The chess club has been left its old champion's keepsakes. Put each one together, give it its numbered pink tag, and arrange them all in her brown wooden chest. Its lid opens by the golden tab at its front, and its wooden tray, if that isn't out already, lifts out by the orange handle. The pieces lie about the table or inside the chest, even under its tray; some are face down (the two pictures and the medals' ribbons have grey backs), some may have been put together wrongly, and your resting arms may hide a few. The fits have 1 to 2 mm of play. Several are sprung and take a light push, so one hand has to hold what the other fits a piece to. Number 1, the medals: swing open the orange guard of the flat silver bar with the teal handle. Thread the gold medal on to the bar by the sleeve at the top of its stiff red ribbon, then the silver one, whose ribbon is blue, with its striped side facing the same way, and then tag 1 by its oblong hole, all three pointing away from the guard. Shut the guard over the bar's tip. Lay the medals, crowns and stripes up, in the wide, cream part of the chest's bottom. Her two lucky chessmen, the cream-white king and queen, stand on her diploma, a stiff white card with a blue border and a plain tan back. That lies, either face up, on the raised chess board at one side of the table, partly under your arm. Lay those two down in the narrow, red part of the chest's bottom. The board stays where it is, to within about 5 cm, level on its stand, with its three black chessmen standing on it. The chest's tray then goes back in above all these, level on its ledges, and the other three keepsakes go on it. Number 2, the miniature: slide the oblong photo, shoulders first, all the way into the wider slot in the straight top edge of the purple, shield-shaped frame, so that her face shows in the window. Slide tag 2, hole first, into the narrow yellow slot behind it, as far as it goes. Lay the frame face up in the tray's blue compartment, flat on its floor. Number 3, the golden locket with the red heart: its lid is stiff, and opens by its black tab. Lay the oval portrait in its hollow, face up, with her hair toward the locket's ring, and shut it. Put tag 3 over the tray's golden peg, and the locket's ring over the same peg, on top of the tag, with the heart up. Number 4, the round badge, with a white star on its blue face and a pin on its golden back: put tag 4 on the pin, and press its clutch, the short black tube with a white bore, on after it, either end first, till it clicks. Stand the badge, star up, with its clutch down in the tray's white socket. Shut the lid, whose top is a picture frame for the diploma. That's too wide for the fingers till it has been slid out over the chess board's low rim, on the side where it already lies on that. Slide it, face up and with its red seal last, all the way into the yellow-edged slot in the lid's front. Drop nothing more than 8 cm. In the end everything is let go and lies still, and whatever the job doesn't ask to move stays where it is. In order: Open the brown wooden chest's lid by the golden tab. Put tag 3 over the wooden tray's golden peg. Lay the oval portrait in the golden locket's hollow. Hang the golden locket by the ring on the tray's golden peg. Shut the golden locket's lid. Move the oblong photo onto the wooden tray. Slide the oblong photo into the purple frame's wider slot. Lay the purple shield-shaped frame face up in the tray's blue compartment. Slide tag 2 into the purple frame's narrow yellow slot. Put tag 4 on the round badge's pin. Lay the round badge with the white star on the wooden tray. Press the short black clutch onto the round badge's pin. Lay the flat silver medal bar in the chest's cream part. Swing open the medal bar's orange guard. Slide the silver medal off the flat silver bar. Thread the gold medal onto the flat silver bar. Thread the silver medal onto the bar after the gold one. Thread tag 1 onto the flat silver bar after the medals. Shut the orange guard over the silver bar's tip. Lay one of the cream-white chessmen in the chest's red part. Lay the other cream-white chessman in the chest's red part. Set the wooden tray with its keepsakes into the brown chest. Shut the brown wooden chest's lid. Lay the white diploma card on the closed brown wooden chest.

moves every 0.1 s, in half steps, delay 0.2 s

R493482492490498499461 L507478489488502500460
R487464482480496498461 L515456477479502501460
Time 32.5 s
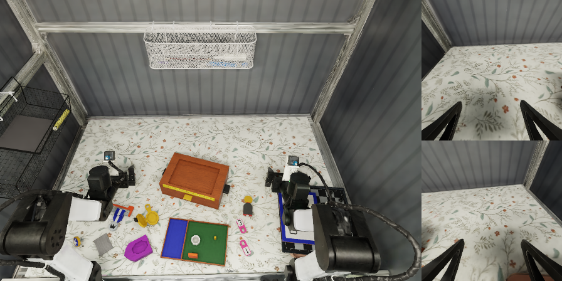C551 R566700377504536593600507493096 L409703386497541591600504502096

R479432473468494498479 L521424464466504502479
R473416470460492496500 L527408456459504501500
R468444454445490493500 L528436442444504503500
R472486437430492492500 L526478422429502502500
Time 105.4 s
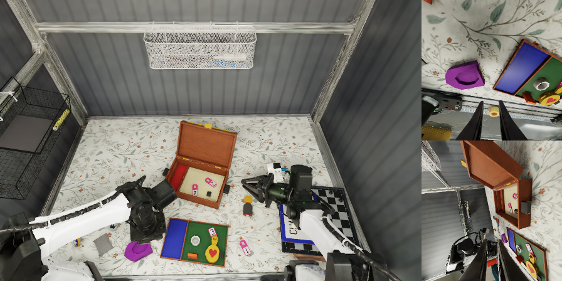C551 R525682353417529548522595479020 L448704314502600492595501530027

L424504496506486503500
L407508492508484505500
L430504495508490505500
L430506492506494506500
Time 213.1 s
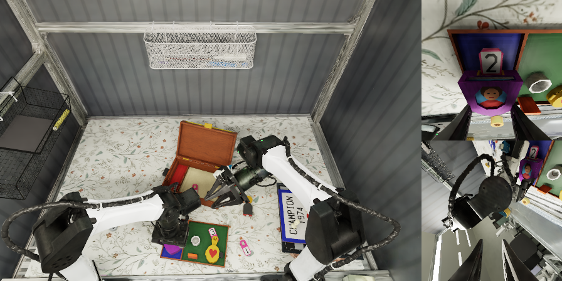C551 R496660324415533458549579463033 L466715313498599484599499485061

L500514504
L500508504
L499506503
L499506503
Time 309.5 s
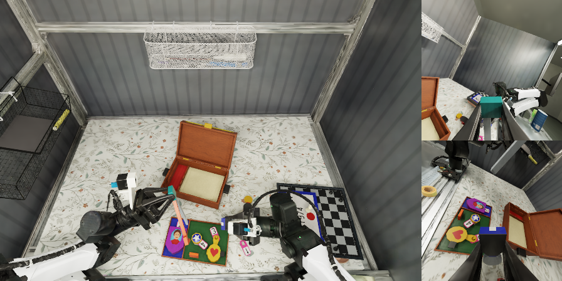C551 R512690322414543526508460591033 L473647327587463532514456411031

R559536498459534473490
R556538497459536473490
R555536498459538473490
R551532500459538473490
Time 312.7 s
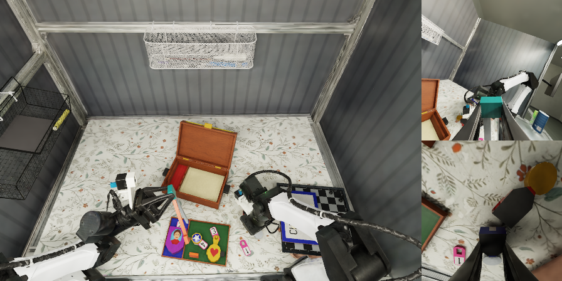C551 R535719330493599509585501553033 L473646327587462532514457411031

R513514478489502493490
R512512481490502494490
R510506482492502495490
R507502489495502496490
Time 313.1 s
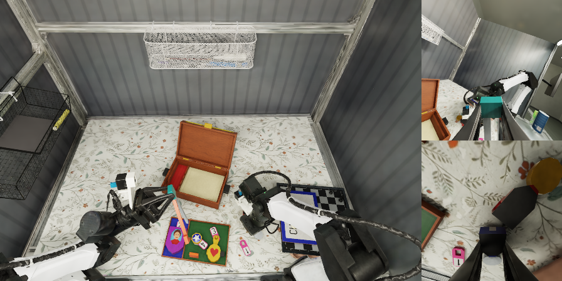C551 R535721329494600507585502552033 L473646327587462532514457411031

R505500492
hold
hold
hold
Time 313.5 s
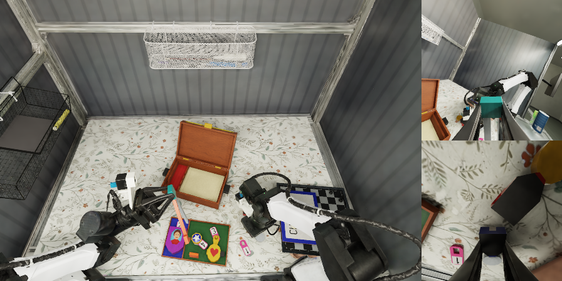C551 R536721327496600505586501551033 L473646327587462532514457411031

hold
R499500503501500502514
R499500503501500502512
R499500503501500502511
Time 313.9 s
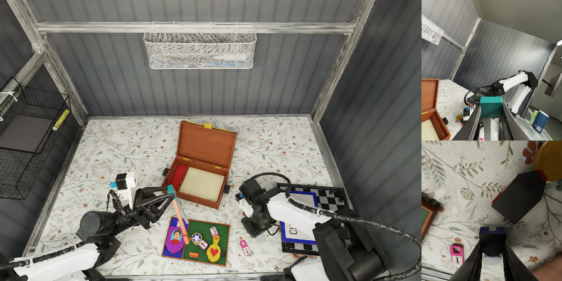C551 R536721327496600505586501551033 L473646327587462532514457411031

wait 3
R498488501
R498474501
R498456504
R496438509
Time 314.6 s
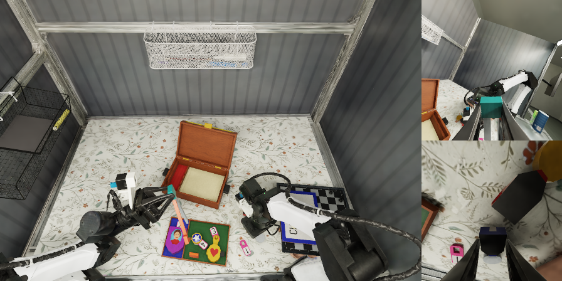C551 R537721326496600504586501551044 L473646327587462532514457411031

R490424527504516502500
R491422536503532501500
R493430544502544499500
R499440545499552498500
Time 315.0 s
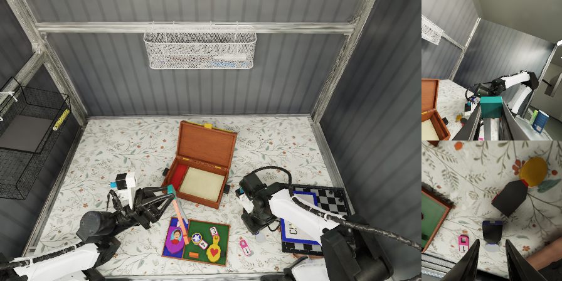C551 R535712330495600506588501548044 L473646327587462532514457411031

R501462546498558497500
R501476546498560497500
R500492547501558497500
R500500547502554499500
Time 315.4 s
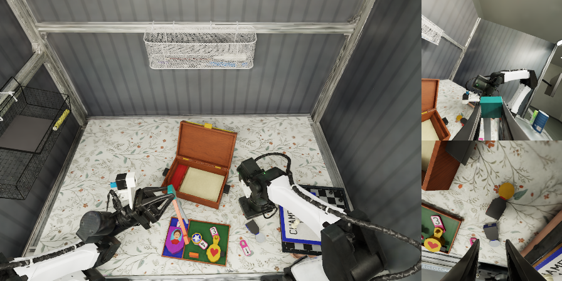C551 R533705337497600508597501525044 L473646327587462532514457411031

R499502542504546500500
R499502542507538500500
R497500541509530499500
R496500540509526499500
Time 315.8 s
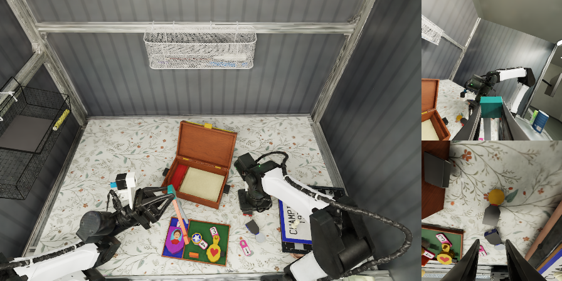C551 R533707341500600506600500503044 L473646327587462532514457411031

R496500540509522499500
R496500537510522501500
R496500537508520502500
R496500537508518502500
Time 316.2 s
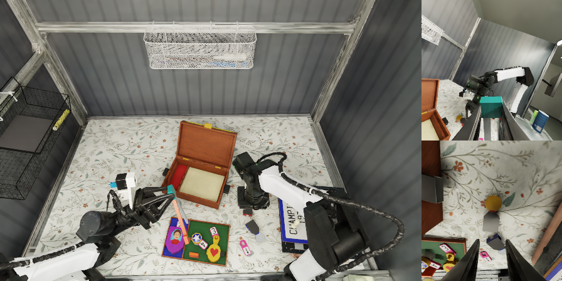C551 R533709343501600506600499493044 L473646327587462532514457411031

R496496533507514500500
R496492528507510500500
R498490524507508500500
R499490522507506500500
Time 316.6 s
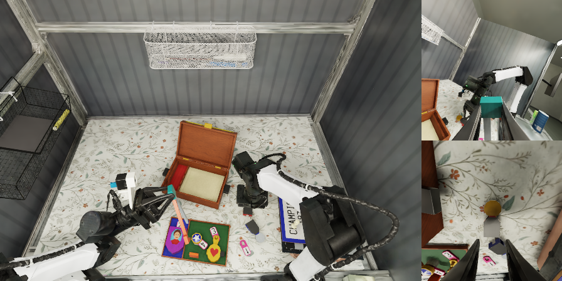C551 R533710345501600507599500487044 L473646327587462532514457411031

R499490522507504500500
R498490520506504499500
R500492519506504499500
R500494512
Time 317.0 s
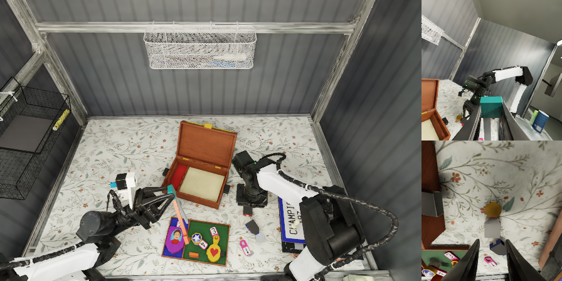C551 R533710346501600508599500486044 L473646327587462532514457411031

R502498503
hold
hold
hold
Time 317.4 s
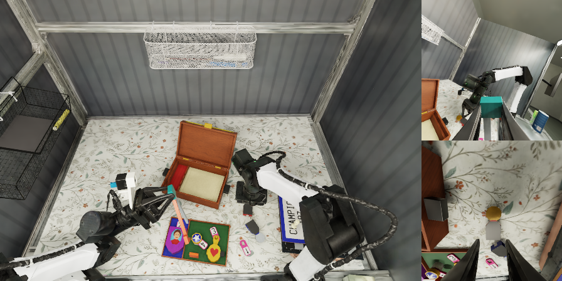C551 R533709348502599510599500485044 L473646327587462532514457411031

R502514499500500500508
R503530501503500501508
R503530498503500501505
R506538494
R505538492501500497500
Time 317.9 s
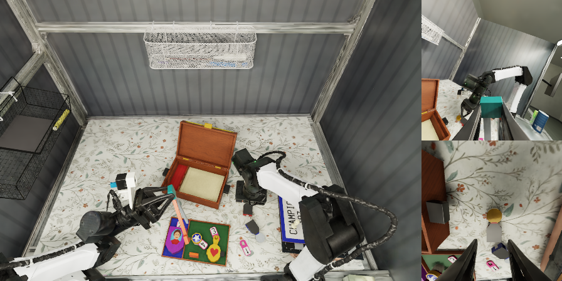C551 R533711349501599512599501484052 L473646327587462532514457411031

R504534495
R505534492
R502530492
R502528492
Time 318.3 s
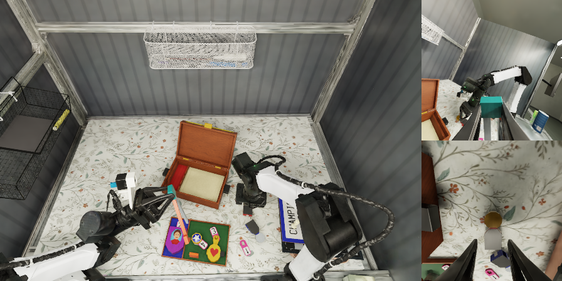C551 R533715349502599513599500484052 L473646327587462532514457411031

R503530489
R503530489
R504530486
R504524486
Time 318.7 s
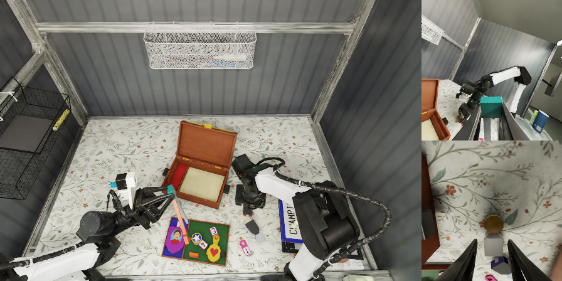C551 R533717350502599514599500484052 L473646327587462532514457411031

R503518489
R503514489
R505514488
R504512486
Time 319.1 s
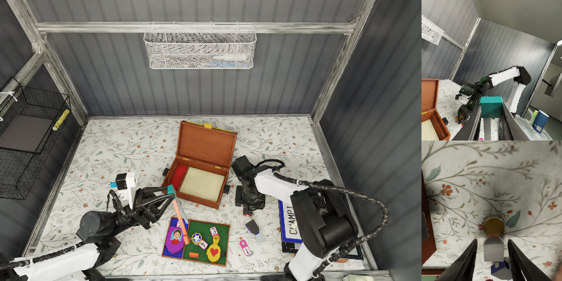C551 R533719350502599514599500484052 L473646327587462532514457411031

R505512485
R504510486
R502508492
R500504496
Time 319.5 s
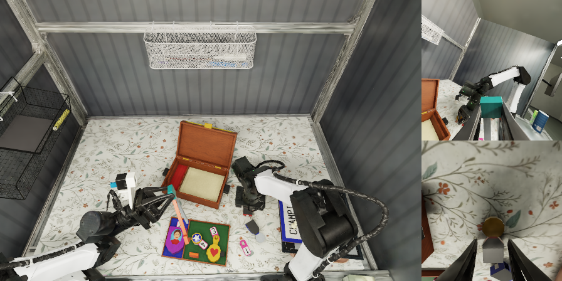C551 R533720349502599513599500484052 L473646327587462532514457411031

hold
hold
hold
R500498500500500500460
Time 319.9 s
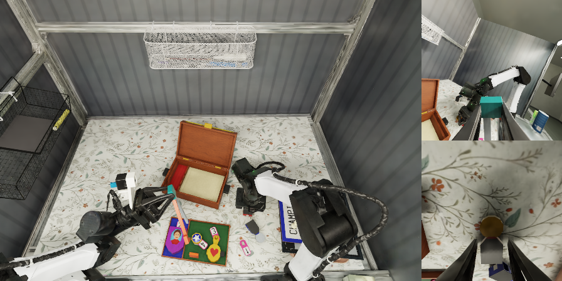C551 R534720348503599512599499484052 L473646327587462532514457411031

R500498500500500500460
R500498500500500500467
R500500500500500500468
R500500500500500500468
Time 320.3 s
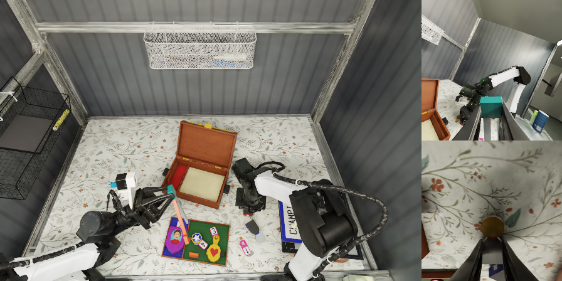C551 R534720348503599512599499484033 L473646327587462532514457411031

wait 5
R500482500
R500466500
R489450493498502508490
R476434491499502514490
R455430483498502532490
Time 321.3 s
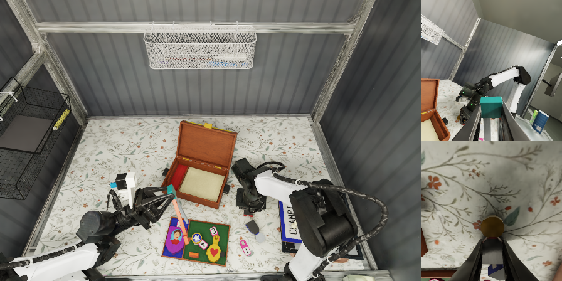C551 R534720347504599510599498484033 L473646327587462532514457411031

R439436471494504545490
R425446460490504554490
R420450455488504558490
R418456448485502560490
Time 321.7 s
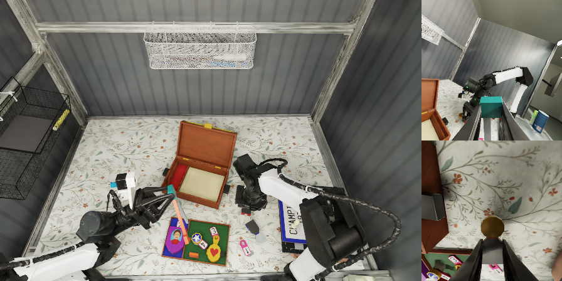C551 R528711345489599510597513482033 L473646327587462532514457411031

R415456446485502560490
R412454450486502562490
R408450455488502563490
R407446457489502564490
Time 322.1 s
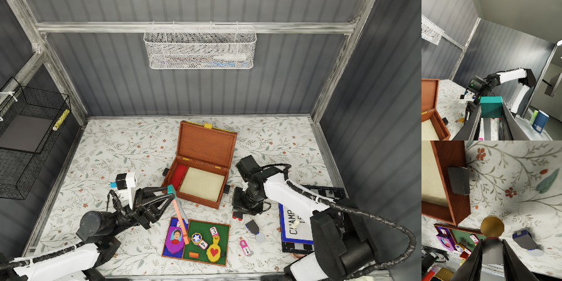C551 R519708337466594503591534477033 L473646327587462532514457411031

R407444457490502566490
R407442460490502569490
R408438462490502569490
R407434464492502570490
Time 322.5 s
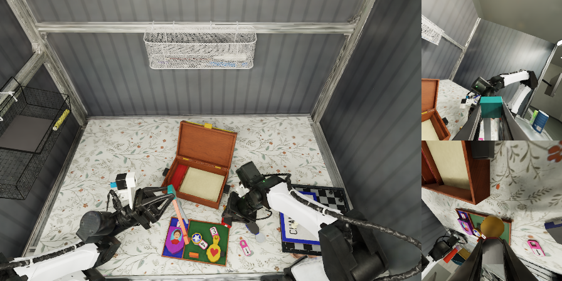C551 R509704330444583499579554471033 L473646327587462532514457411031

R405428466492502570490
R406424467493502571490
R407420469493500571490
R412418473497500569490
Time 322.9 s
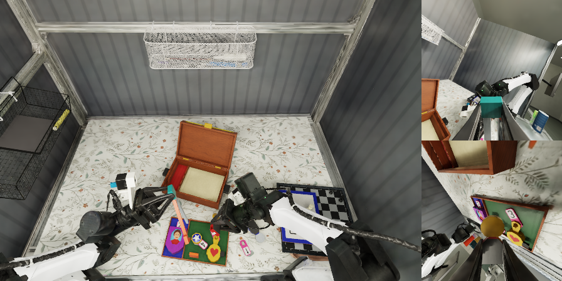C551 R498701323424565497562570464033 L473646327587462532514457411031

R421416480499500566490
R429414486502500559490
R447420497507498547490
R459422506510496536490
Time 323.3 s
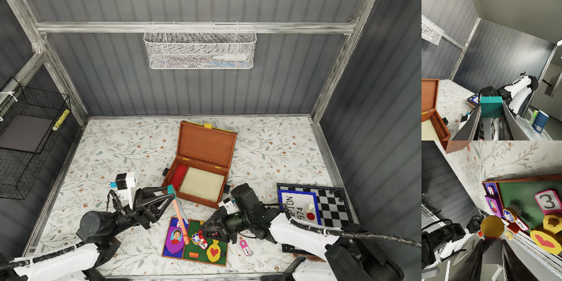C551 R489698317412546496543579457033 L473646327587462532514457411031

R471428510511496526490
R476438507509494520490
R476438507510492517490
R476432510510492517490
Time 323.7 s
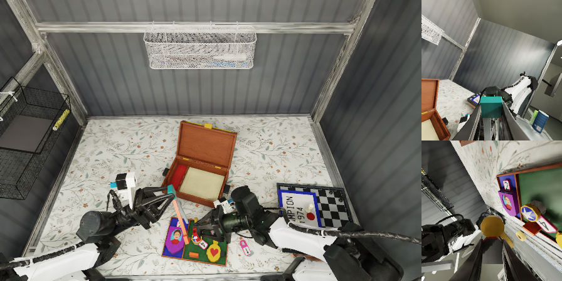C551 R486694318408539498536582455033 L473646327587462532514457411031

R476432510512492516490
R478440506508492514490
R482446501507492512490
R484452500507492512490
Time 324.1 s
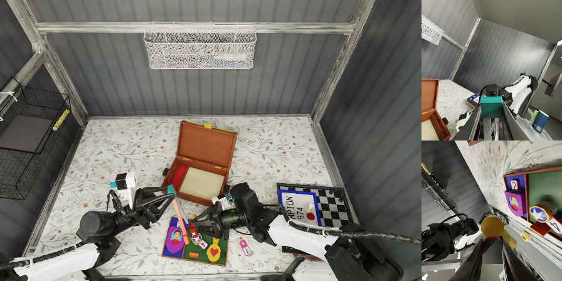C551 R484690320407537499534583456033 L473646327587462532514457411031

R486454496509490511490
R486456496510490513490
R486456496510490513490
R485454498511490514490
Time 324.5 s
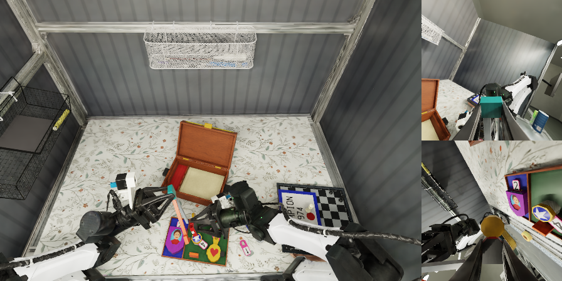C551 R484689321407538498535582455033 L473646327587462532514457411031

R486454499511492514490
R487460498510492513490
R492470498509494511490
R495478499509496507490
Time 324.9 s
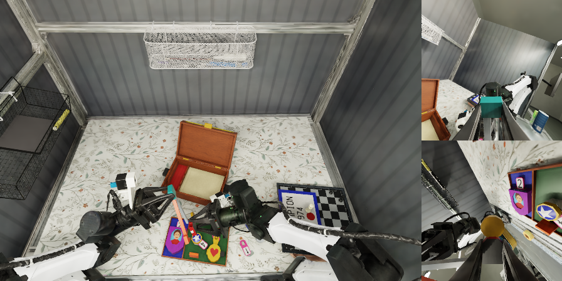C551 R483686320406535497533584457033 L473646327587462532514457411031

R496486500508498505490
R497492502
hold
hold
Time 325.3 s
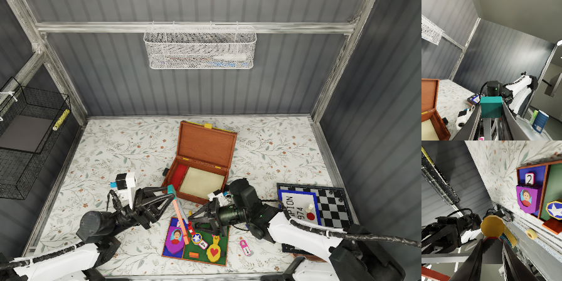C551 R482683320405532496531586460033 L473646327587462532514457411031

hold
hold
R501504502
hold
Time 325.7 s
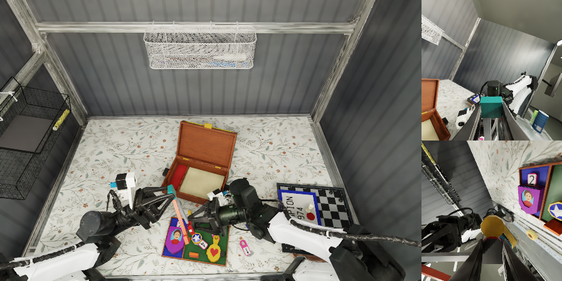C551 R482683320405532496531587462033 L473646327587462532514457411031

hold
hold
R501504502
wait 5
R500498500500500500490
R498492501504500502490
R497488502
R496486505
R498486504
R497488502
R498492501
R498492501
R498492501
R500494500
hold
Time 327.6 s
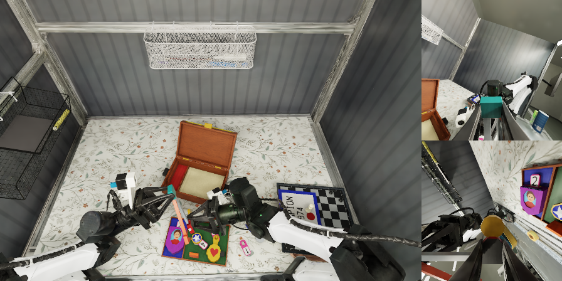C551 R482682321405531497530588463033 L473646327587462532514457411031

hold
hold
hold
hold
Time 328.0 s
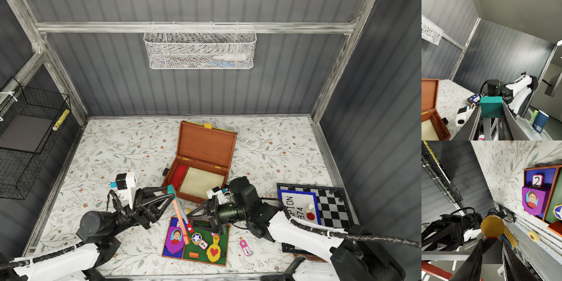C551 R481681321405531497530588463033 L473646327587462532514457411031

hold
R500500500
R498498501
R498494501
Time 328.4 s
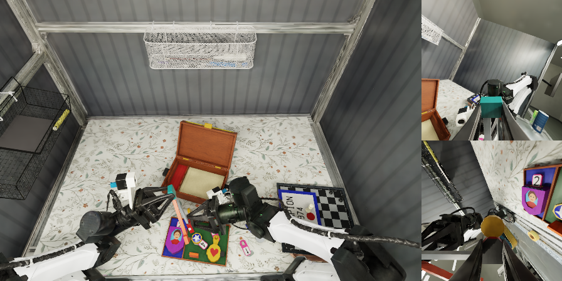C551 R482681321405531497530588463033 L473646327587462532514457411031

R497492502503498501490
R496488505
R496486505
R494484506 L500502500
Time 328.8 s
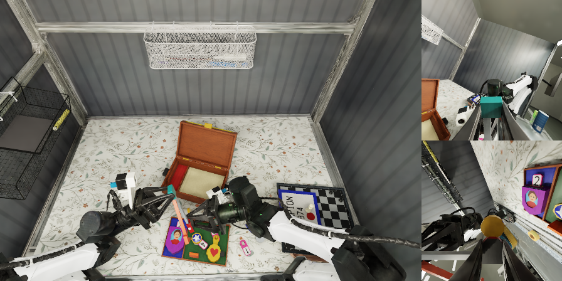C551 R481681321405531496530588463033 L473646327587462532514457411031

R492480507 L502504499
R493478509 L502506499
R493484509 L504508500
R495486508 L504510500498502504490
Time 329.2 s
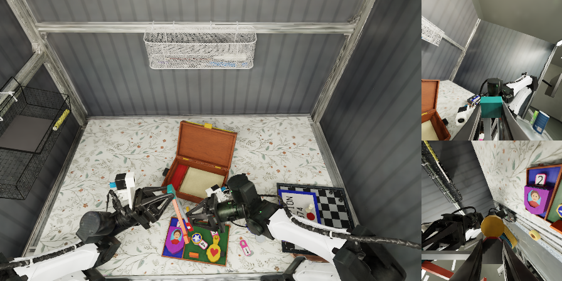C551 R481678322405531496531588464033 L473645327587461532514457411031

R497490506498502501490 L503510498
R495488508501502502490 L503510498
R493486509 L504512500498502504490
R492482510 L504512500496502505490
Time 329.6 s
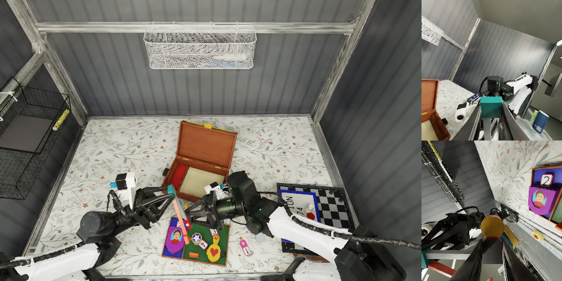C551 R480677322405531496530588464033 L473646327587462532514457411031

R491476512 L504512500498502504490
R491478512 L504512500496502505490
R491478512 L504512500496502505490
R491480512 L504514500496502505490
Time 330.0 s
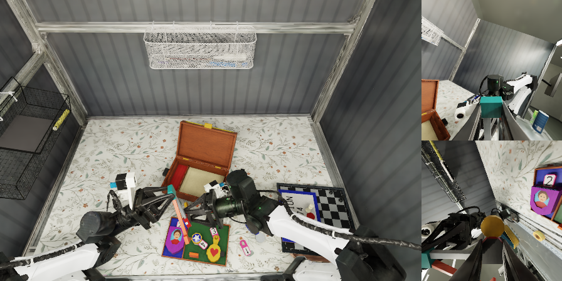C551 R479674323405531496530589465033 L473645326587461531513457410031

R491480512 L504514502496502505490
R491480512 L504514502496502505490
R490480515 L504514502496502505490
R490480515 L504514502496500505490
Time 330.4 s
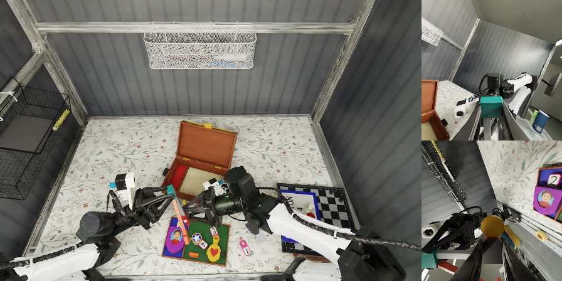C551 R479672324405531496530589465033 L473645326587461531513458410031

R490478515 L504514502496500505490
R489478513 L502512503
R491480512 L501508502
R489476513 L501506502
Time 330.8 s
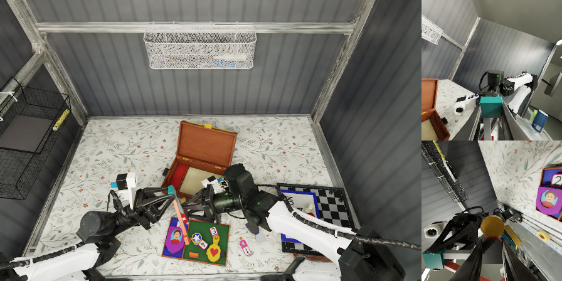C551 R478670325405531496530588464033 L474646326587462531513457411031

R488476512 L501506502
R488474512 L499504503
R490474511
R491474512
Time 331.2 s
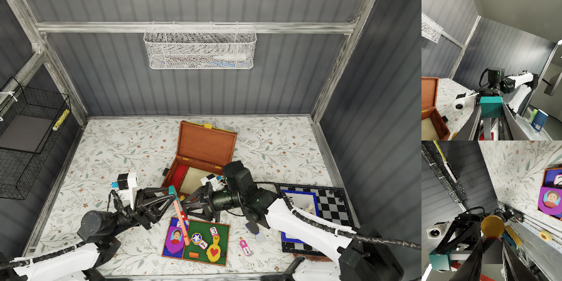C551 R477668326405532497531588464033 L474647326588463531513456411031

R490474511
R488472512
R488472512
R490476511
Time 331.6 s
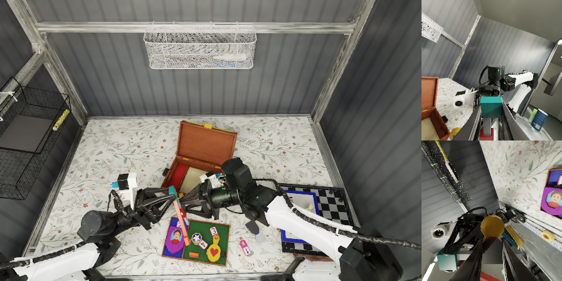C551 R476666327405532497531588464033 L474647326588464531513456411031

R490476511
R489478509
R489478509
R491480508
